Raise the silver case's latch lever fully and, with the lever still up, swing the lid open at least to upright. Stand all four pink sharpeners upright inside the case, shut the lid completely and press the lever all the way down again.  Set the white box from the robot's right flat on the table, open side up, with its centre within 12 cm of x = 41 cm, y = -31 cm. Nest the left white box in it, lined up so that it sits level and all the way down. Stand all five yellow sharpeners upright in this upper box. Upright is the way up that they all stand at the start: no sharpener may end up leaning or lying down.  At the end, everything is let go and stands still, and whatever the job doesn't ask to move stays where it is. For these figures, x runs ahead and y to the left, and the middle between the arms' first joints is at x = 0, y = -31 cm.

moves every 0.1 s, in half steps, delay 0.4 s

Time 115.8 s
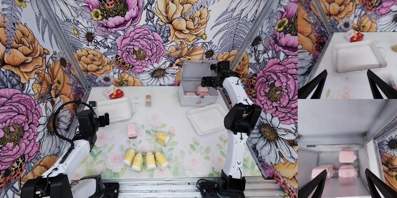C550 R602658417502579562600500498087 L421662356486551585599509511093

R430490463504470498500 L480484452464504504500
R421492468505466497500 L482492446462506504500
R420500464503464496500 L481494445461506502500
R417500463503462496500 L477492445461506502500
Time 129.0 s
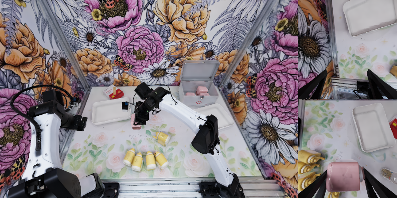C550 R477659346448585501501499600077 L403648330485594530598518493093

R575368543515534517490
R562374534515528517490
R562382534518528518490
R566396534515530517490
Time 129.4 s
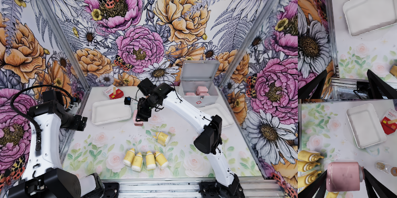C550 R481654349449586506509498600077 L403648330485594530598518493093

R580398540517534516490
R561394537519528520490
R565392546523530520490
R565394546523530520490
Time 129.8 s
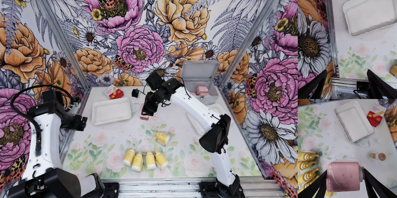C550 R491649356451586515524497597077 L403648330485594530598518493093

R574400550523532520490
R564398544523528520490
R566398547523528520490
R566396547525530519490
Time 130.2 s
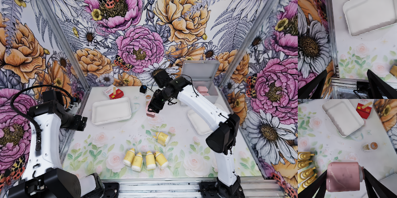C550 R501648361455586522537496593077 L403648330485594530598518493093

R574398550525532519490
R565400541524528517490
R568396542527528518490
R569396544527530518490
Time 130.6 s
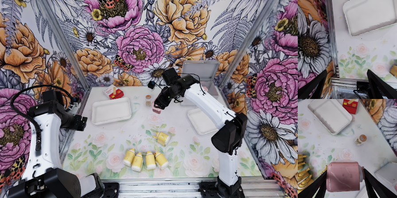C550 R511648368458586529550495586077 L403648330485594530598518493093

R577396547529532517490
R562396538528526515490
R558400545527526513490
R557404552527526513490
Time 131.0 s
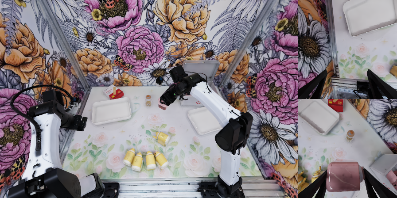C550 R521648375462585536562494578077 L403648330485594530598518493093

R565408564527530513490
R555410560527526513490
R563416563527530513490
R565426559524530513490
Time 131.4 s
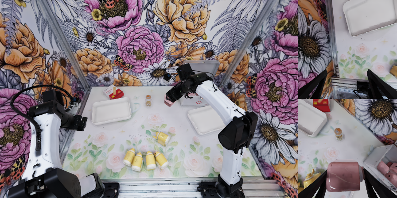C550 R531647381468585542572493569077 L403648330485594530598518493093

R574426564523534511490
R558422554523526511490
R563424549522528509490
R569428544520528508490
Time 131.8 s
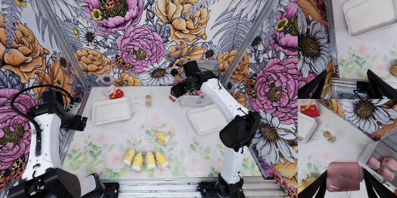C550 R540645388472583549581492559077 L403648330485594530598518493093

R579430546517532507490
R588432555520536508490
R591434557520538508490
R583434555521536507490
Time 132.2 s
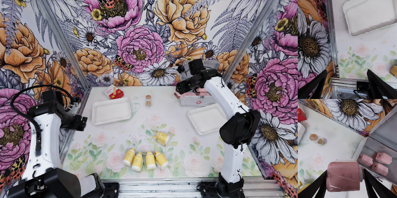C550 R549645394479582553588492547077 L403648330485594530598518493093

R572436567525534510490
R563440573528534511490
R556444577530532512490
R544440561530526510490
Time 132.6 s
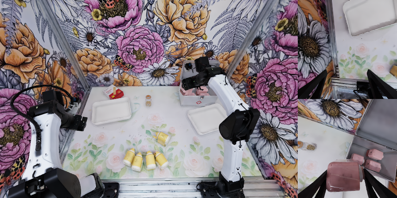C550 R561645402487581557594493532077 L403648330485594530598518493093

R538442555530522510490
R532436551530520510490
R529432553531518509490
R526428543529514508490
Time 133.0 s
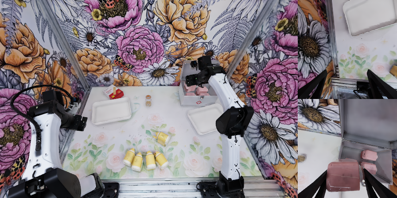C550 R570649411494580560598494518077 L403648330485594530598518493093

R525428537528514506490
R524426535528512506490
R525424537528512506490
R525424537528512506490
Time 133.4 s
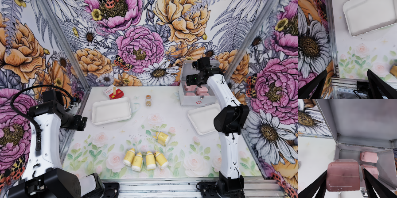C550 R572653416497579561599496510077 L403648330485594530598518493093

R524426535527512504490
R524428530525510505490
R524426530525510505490
R522422527525510505490
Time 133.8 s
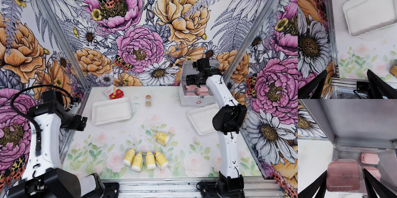C550 R573655419498578562600498506077 L403648330485594530598518493093

R521420521524508504490
R519420515523506502490
R516418514523506502490
R516418514523506502490
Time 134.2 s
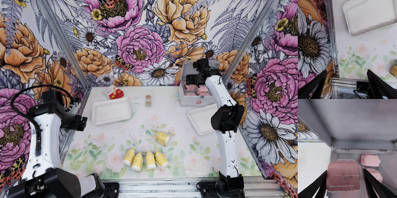C550 R574657422499578563600499503077 L403648330485594530598518493093

R516418514523504502490
R515422513521504503490
R513428512519504502490
R507440505514502502490
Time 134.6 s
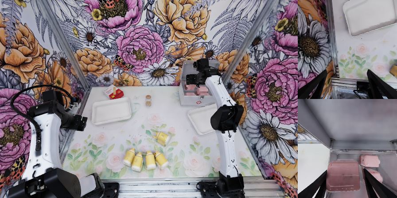C550 R575657422500577563600499502077 L403648330485594530598518493093

R500458500510500502490
R496488493
R496502493
R496502496
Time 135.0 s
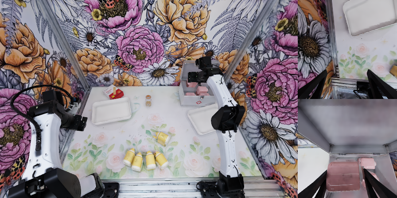C550 R577650425501572569600500500077 L403648330485594530598518493093

R496502497
R496502497
R495500498
R496496500
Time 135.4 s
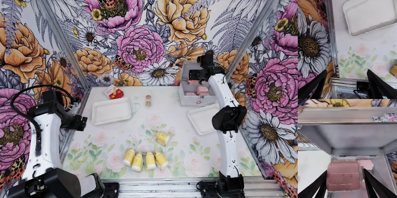C550 R578647424501571571600500499077 L403648330485594530598518493093

R496494500
R498496501
R498496501
R498496501
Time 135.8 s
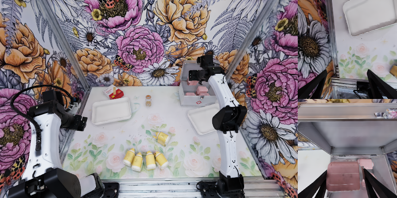C550 R578648424501571570600500499077 L403648330485594530598518493093

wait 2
R499526507497500499490
R500556513493498499490
R501568515490498498490
R501598515484498499490
R500628518479498499490
R498638519477498498490
R500654518472498498490
R502652513474498497490
R501638506475498499490
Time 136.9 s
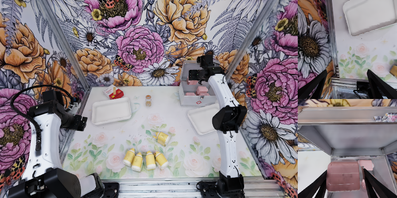C550 R577648425500570571600500499077 L403648330485594530598518493093

R502610499479498499490
R504602503482498500490
R504600503484500499490
R504606503484500499490
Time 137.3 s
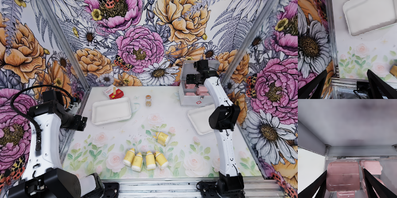C550 R577662428500575566600500500077 L403648330485594530598518493093

R505608502483500497490
R506608499481500498490
R506604499481500498490
R505602497481500498490
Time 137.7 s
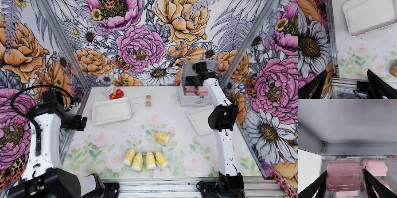C550 R577666428500576565600500500077 L403648330485594530598518493093

R506596499484500499490
R506588499486500498490
R506578499487500500490
R505580497487500500490
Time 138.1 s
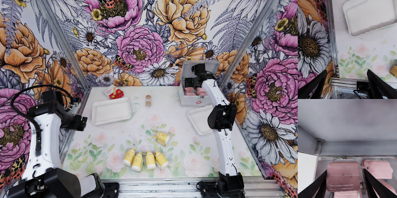C550 R577671429500578563600500500077 L403648330485594530598518493093

R506580495486500498490
R506578495486500498490
R507578492484500499490
R507576492484500499490
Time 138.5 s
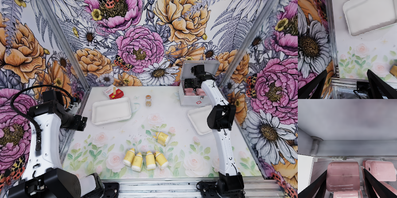C550 R576673429500578563600500500077 L403648330485594530598518493093

R505572493486500498490
R505554493488500499490
R502522495
hold
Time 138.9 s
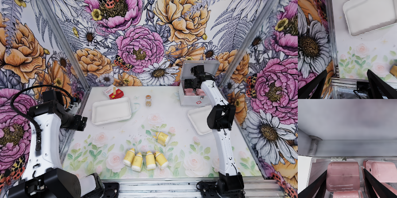C550 R577675429500578562600500500077 L403648330485594530598518493093

R500500496
R500500496
R500500496
hold
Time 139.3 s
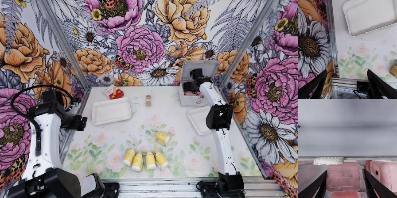C550 R577683429500581558600500500077 L403648330485594530598518493093

hold
hold
R500500500500500500514
R501500502500500500511
R501500502500500500509
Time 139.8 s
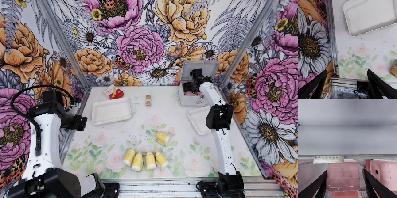C550 R577683428500582557600500500077 L403648330485594530598518493093

hold
R500514496
R500516496
R500514496
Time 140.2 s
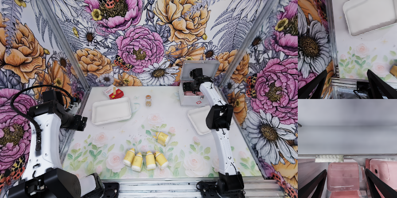C550 R577682429500581558600500500087 L403648330485594530598518493093

R500514496
R499506498
hold
hold
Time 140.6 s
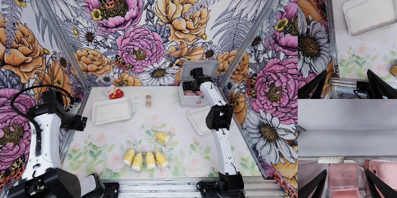C550 R577682429500581558600500500087 L403648330485594530598518493093

hold
hold
hold
R499450494509500500500
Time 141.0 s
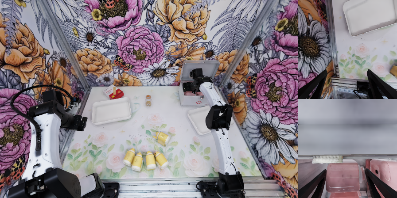C550 R577683428500582557600500500087 L403648330485594530598518493093

R500402487513500500500
R500356469516500501500
R499338485523500502500
R498356492523500502500
R498360479521500501500
R498370452513502503500
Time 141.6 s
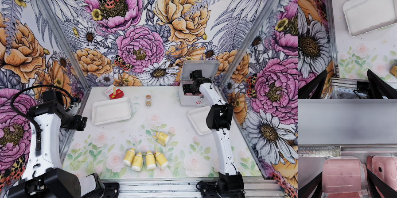C550 R578686426501584554600499500087 L403648330485594530598518493093

R500352428511504504500
R498360443513504504460
R497358454522510513460
R496378462524516521471
